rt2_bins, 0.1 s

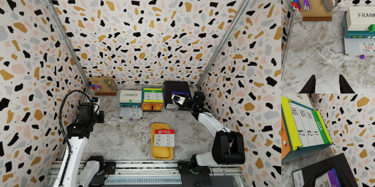R 429 -213 213, 73 59 -34, 63 -40 67, 40. L 268 305 248, 71 0 -71, 0 -100 0, 39. Camera -100 59 905, 63 -2 -78, -1 -100 2

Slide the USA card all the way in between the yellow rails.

1 128 128 128 128 128 128 147 128 128 128 128 128 128 147
